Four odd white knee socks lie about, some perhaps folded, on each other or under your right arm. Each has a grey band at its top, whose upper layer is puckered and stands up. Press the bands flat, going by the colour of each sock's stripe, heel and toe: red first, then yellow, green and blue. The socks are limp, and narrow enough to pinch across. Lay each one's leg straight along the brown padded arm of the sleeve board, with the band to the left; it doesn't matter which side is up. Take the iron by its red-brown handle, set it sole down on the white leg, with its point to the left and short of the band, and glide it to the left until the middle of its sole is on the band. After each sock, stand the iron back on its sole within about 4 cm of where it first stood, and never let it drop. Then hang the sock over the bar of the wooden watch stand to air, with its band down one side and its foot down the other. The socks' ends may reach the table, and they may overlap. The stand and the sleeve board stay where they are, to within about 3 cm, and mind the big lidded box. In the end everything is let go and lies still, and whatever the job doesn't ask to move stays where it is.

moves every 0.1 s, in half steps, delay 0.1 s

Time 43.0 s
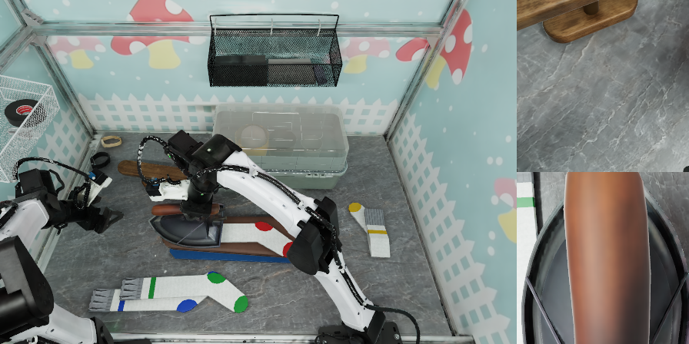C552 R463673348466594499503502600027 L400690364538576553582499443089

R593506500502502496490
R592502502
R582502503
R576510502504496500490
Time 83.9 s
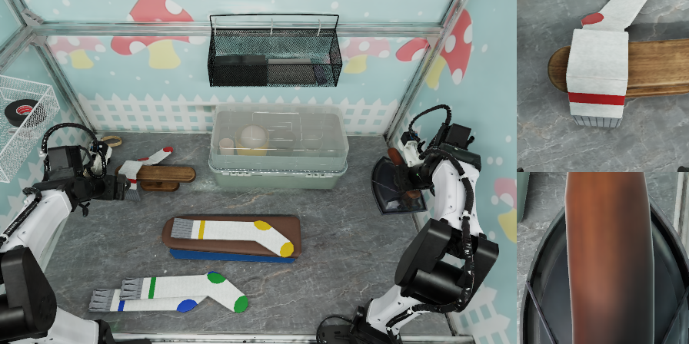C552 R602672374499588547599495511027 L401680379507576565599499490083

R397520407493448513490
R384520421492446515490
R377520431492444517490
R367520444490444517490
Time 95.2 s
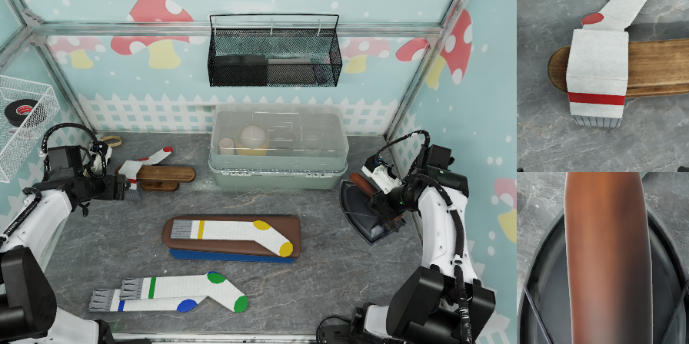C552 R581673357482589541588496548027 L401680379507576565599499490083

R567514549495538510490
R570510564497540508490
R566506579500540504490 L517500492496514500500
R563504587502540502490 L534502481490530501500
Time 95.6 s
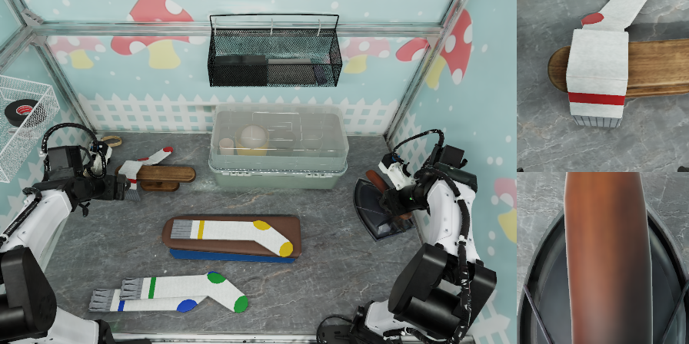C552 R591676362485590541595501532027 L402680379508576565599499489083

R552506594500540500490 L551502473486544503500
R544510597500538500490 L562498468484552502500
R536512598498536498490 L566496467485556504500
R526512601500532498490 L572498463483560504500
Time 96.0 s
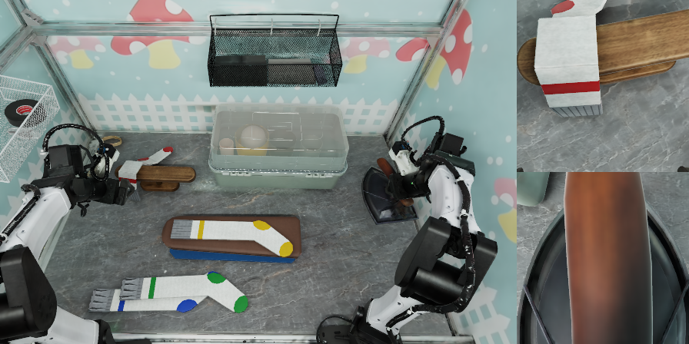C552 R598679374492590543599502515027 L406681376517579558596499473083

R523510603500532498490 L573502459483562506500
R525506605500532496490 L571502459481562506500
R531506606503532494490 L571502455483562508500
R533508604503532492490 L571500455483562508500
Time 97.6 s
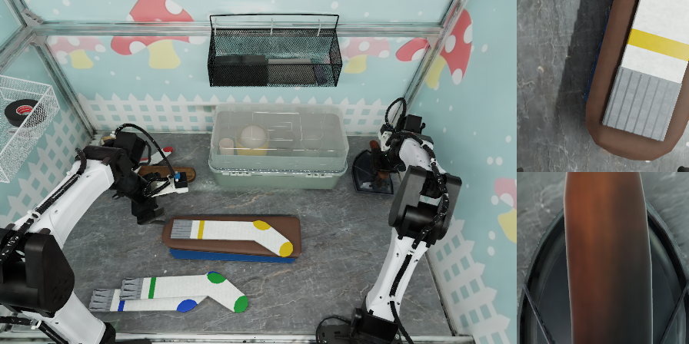C552 R603700410499591542600505493027 L442682358533594509523501403083

R509530493491508491490 L521500470491526509500
R509530491491508491490 L515500471493522509500
R509528491491508491490 L513498473493520509500
R509528491491508491490 L515498473493520507500
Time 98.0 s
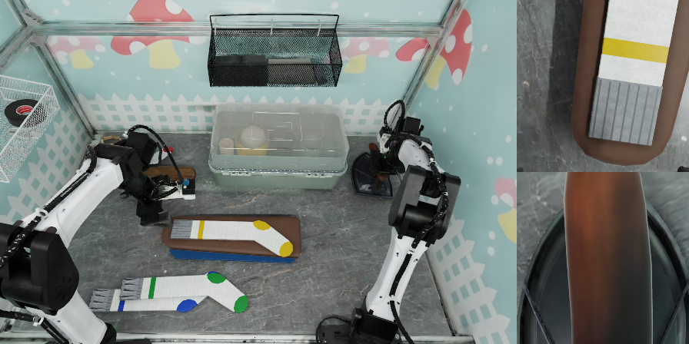C552 R603702409498591540600505493027 L446682355530595504511501401083

R509528489489508491490 L517498476493520507500
R509528489489508491490 L511498475493518507500
R509526491491508491505 L510498477493516507500
R509522491491508491500 L508496479493514507500
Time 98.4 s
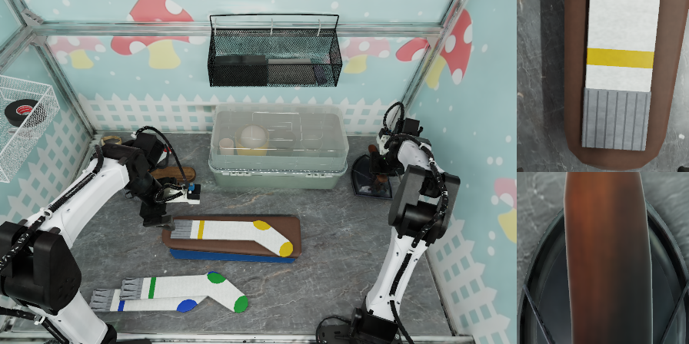C552 R602704409498592539600505492027 L449683354528596502503501400083

R509522491491508491515 L506496481493512505500
R509522491491508489514 L504496482494508503500
R512528483487510489529 L500498482492506503500
R509566449468512495521 L500498484492504503500
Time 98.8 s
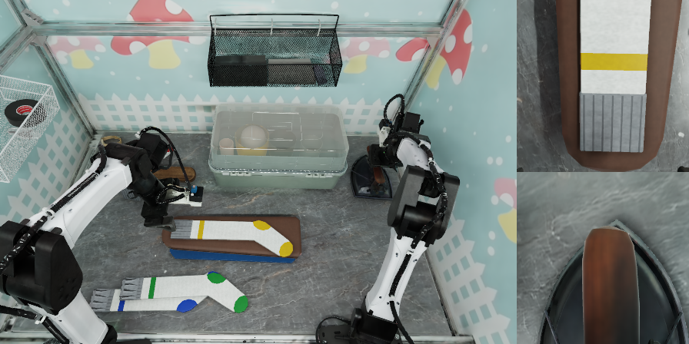C552 R603693417502584554600502494049 L450682353526596501499501400083

R502602428456512499511 L500498484492504503500
R496606427453510503500 L500496484494504503500
R491600431457506506500 L501496486494504501500
R490580443463504506500 L501498488
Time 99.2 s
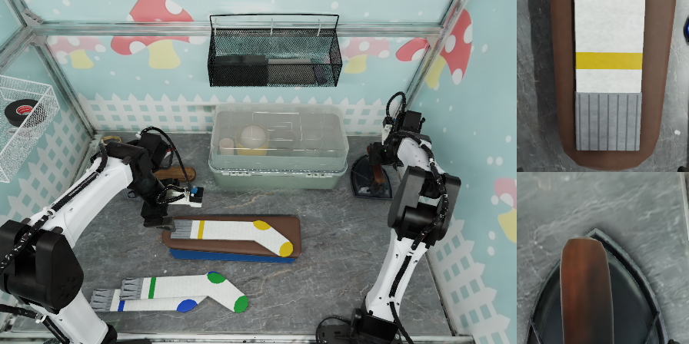C552 R605697415506587549599499489060 L450682352526597499498499400083

R489548455475500505500 L501498494
R491518473485500504500
R492502485494498503500
R493496493
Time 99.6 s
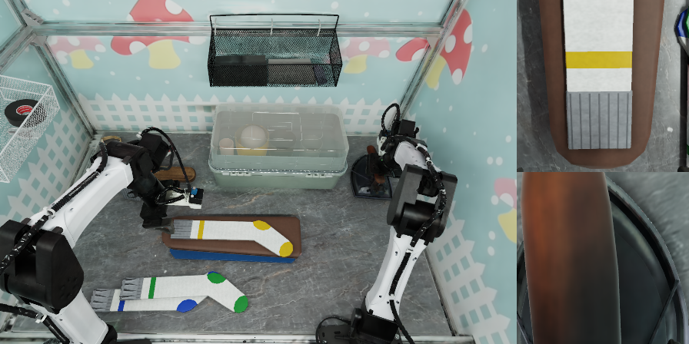C552 R604706409505592538599499488060 L449682351525597497497497400083

R493496493
R495468493 L520516502
R494438495 L540534502500500496500
R494408499500498502505 L552546501500498496495
R499380512508498499505 L550554501500496496495
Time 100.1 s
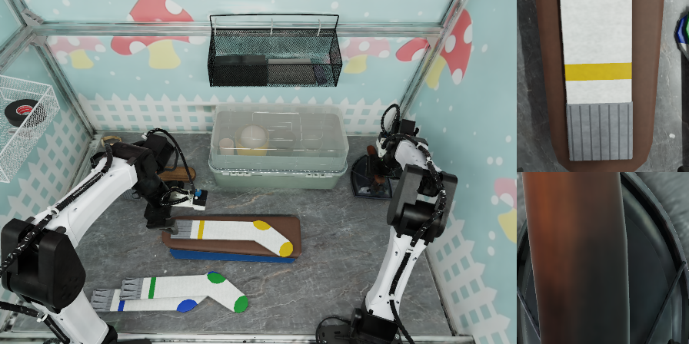C552 R603704406504594533599500488061 L453684351525597497494498400082

R499372512510498497500 L548552505501492494500
R498376504508496499500 L550556507501490494500
R496376502508496499500 L555562508501490492500
R496404502508496499500 L542562506501492494500
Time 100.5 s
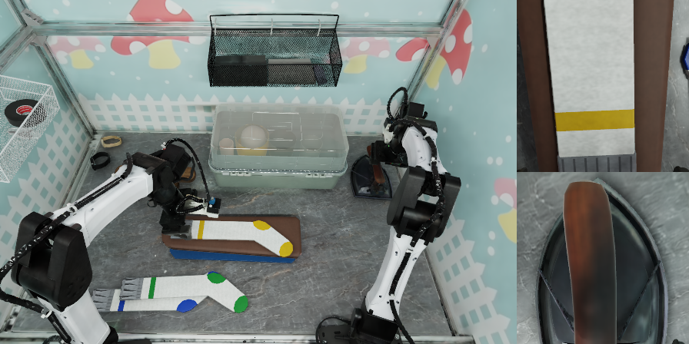C552 R604690408504594534599501488065 L461691350526597496494498400079

R496440500506496499500 L525554507501492494500
R496472496 L511542509501492494500
R498476502506496499500 L505534509503492494500
R501474510510496497500 L504524504500492496500
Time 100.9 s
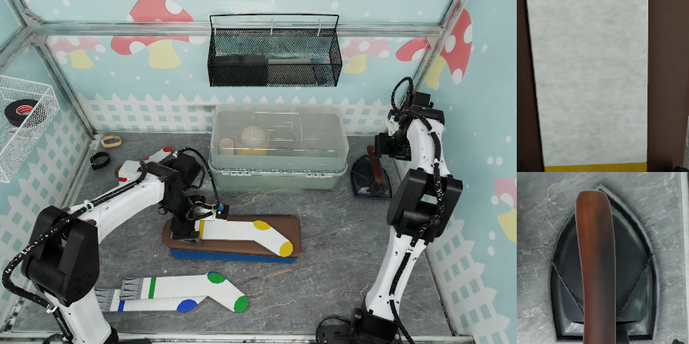C552 R603683406503595532599501488065 L464699351527596497494498400079

R503472514510496497500 L502518502500494496500
R503472514510498497500 L502516500498494496500
R503472514510498497500 L502516500498494496500
R501478510508498497500 L500516498498494498500
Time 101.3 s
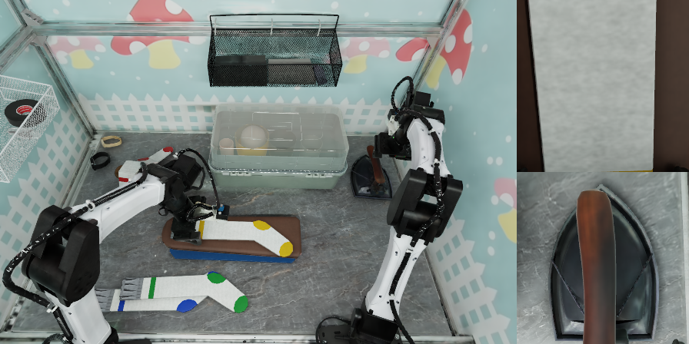C552 R603682407503594533599500489065 L464699351527596497495498400079

R501482508508498499500 L500516498498494498500
R499486506506500499500 L500516498498496498460
R500492504 L500516498498496498460
L498510496496496498460
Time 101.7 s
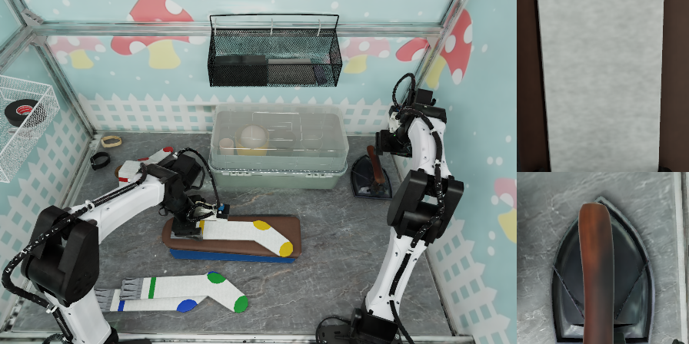C552 R603680408504593537599500489065 L465699352528596499495500400057

R500506500 L498510496496496500460
R498506500 L496510496496496500460
R498506500 L499510494496496500460
R498506500 L499486494496496496490
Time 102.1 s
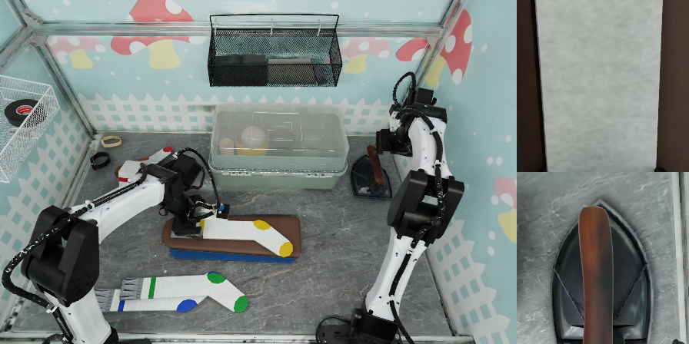C552 R603679408504593537599500489065 L465699352528596499496500400055

R498506500 L499462494497496494490
R498506500 L499436494495496487490
R498506500 L502414496498498484490
R500506500 L500408498500498482490
R500506500 L496414496500498482490
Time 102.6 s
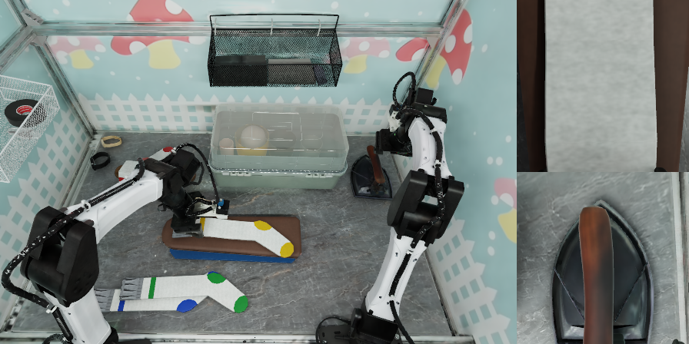C552 R603679408504593537599500490065 L466692352532595496496497400055

R500506498 L495432493499498486490
R500506498 L495442491501500488490
R500506498 L497448494501500488490
R500504498 L496448496503500488490
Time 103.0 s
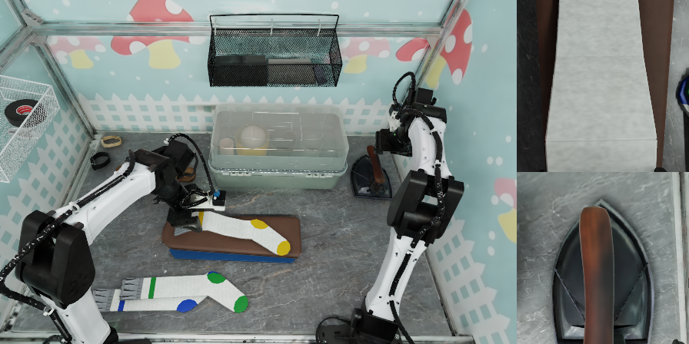C552 R603679408504593537599500490065 L466686351536593495497496400055

R500506498 L496446498505500488490
R500506498 L496448498505500488490
R500506498 L496450498505500490490
R500506498 L496450500505500490490
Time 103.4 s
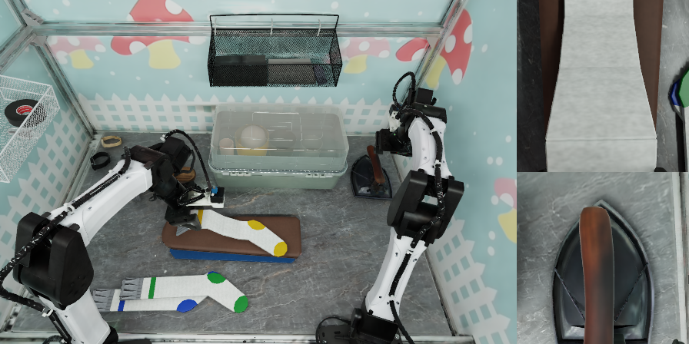C552 R603679408504593537599500489065 L466683351539592494497495400055

R500504500 L496454500505500490490
L496460500505500490490
L496466500505500492490
L496470500507500495490
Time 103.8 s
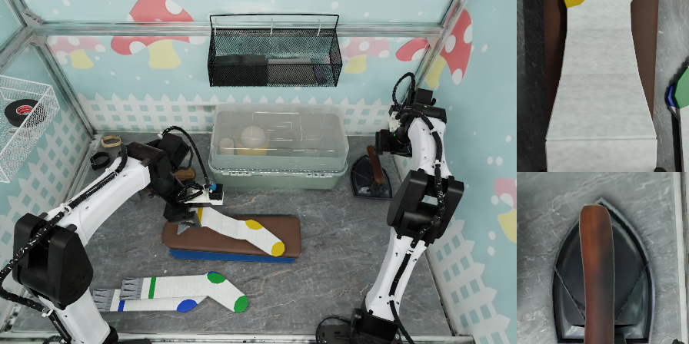C552 R603680408504593537599500489065 L466681351540591494497495400055

L496470500507500495490
L496470500507500495490
L496470500507500495490
L496474502507500495490
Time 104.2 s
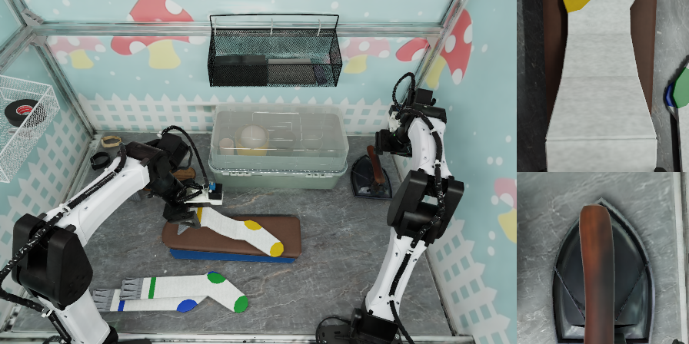C552 R603680408504593537599500489065 L466680351541591494497495400055

L498482502504500496490
L500494502
hold
hold
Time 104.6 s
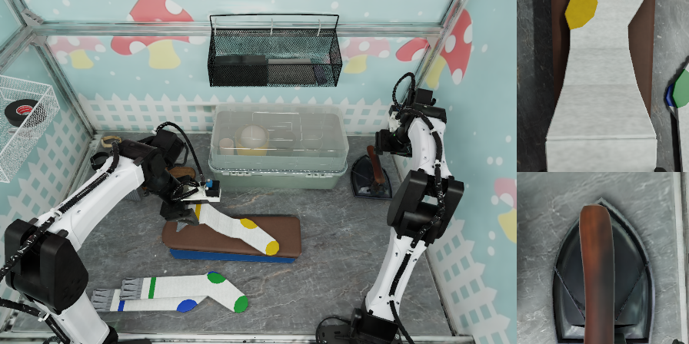C552 R603680408504593537599500489065 L466677351543590497496498400055

hold
hold
hold
hold
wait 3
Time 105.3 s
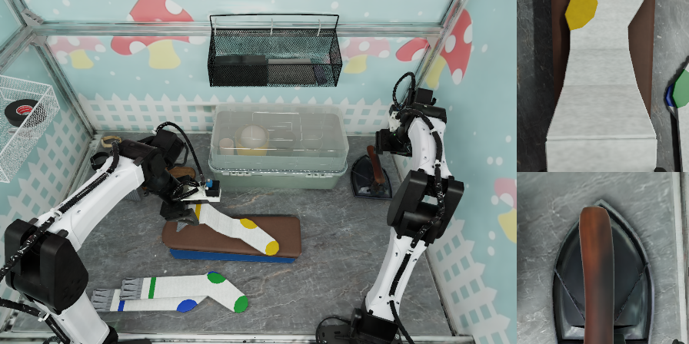C552 R603679408504593537599500489065 L466677351543590497496498400055

hold
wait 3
L491484509500488496490
L482464518501476492490
L471440529501462486490
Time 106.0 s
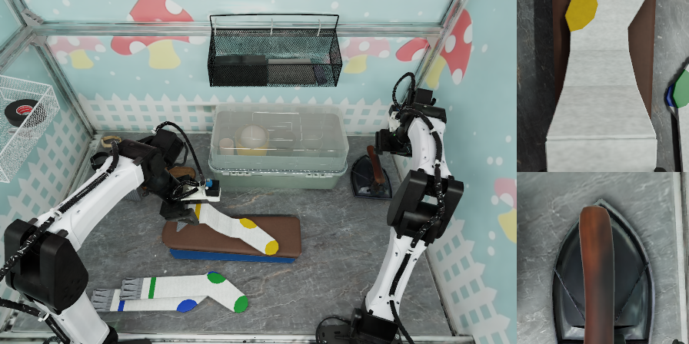C552 R603680408504593537599500489065 L465676352543590497498498400055

L464420532502452482490
L465408530502446480490
L465400528504446478490
L467400527504446478490
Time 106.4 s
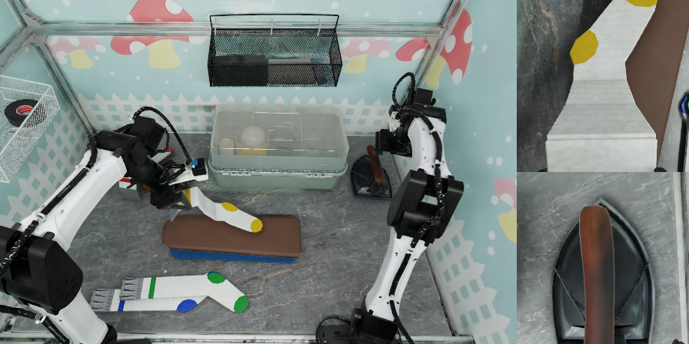C552 R603680408504593537599500489065 L459667359549587509520499402055

L465404526506444479490
L465406528506444481490
L465406528508444481490
L460408536510444481490
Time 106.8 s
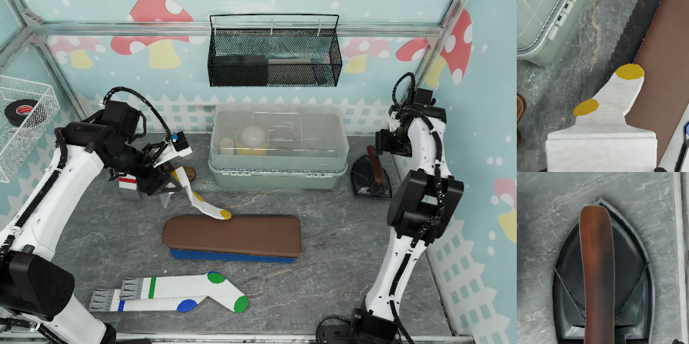C552 R603680408504593537599500489065 L453654364552582525545498411055

L454414539512442481490
L447422549514440483490
L442428556518440486490
L435434564519440490490
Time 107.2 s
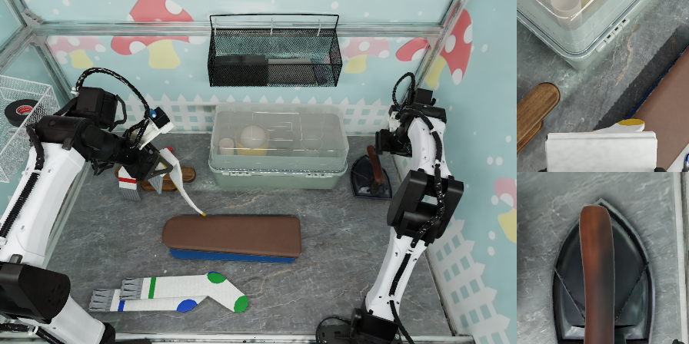C552 R603680408504593537599500489065 L447644370550577540566495425055

L429438567521440490490
L424444572523440492490
L422452576525440495490
L421456578524442497490
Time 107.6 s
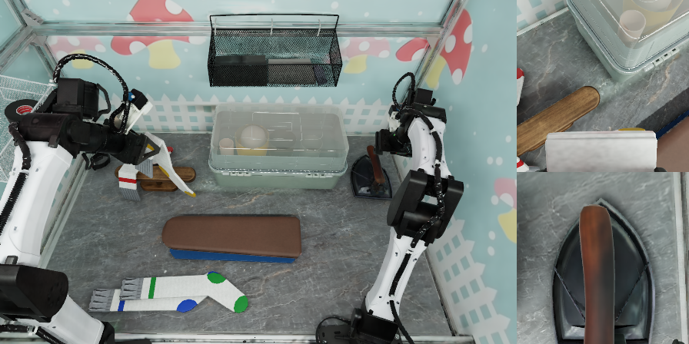C552 R603680408504593537599500489065 L435638379539572557585496448055

L419458582524442497490
L424464591524444497490
L429470599524448497490
L447478605524456499490
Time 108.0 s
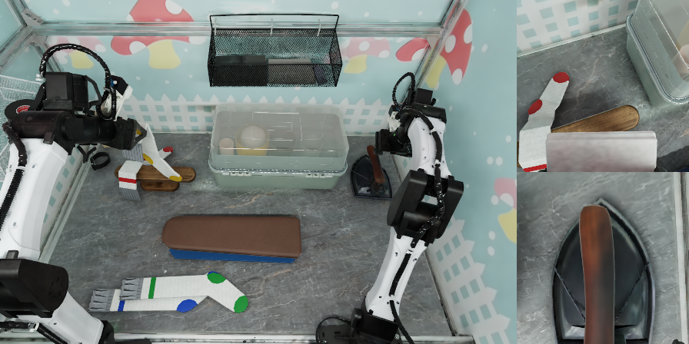C552 R603680408504593537599500489065 L426636389525568569595497469055

L456482610524462499490
L468482611524468501490
L476482610524472501490
L483486607524474501490
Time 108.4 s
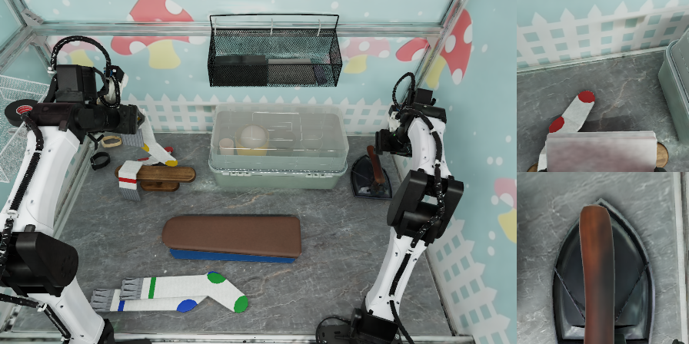C552 R603680408504593537599500489065 L422638403516565574598498481055

L485490603524476501490
L488506595520478500490
L493520588518482502490
L493538568512484501490
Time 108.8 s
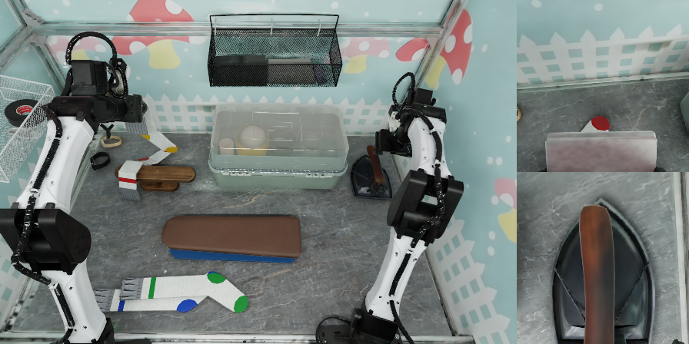C552 R603680408504593537599500489065 L419642416510562577599498489055

L493548552508488503490
L492556537504490502490
L493570531500492502490
L492580515498492502490
